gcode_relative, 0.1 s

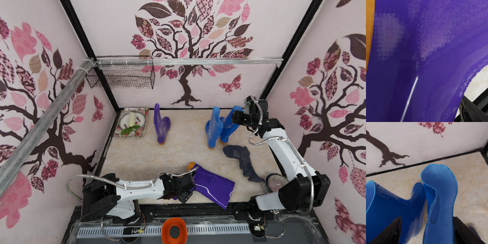R 414 -259 275, 77 8 -64, -8 -97 -23, 68. L 113 55 32, 27 -26 -93, -72 -69 -1, 83. Camera -123 60 882, 64 -1 -77, -2 -100 0

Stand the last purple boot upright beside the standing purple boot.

T1 G91 G1 X-15.5 Y6.3 Z6.2 A-2.0 B-2.1 C3.8 S67.9
T2 G91 G1 X1.6 Y0.7 Z19.3 A-0.1 B-0.3 C-1.1 S41.7
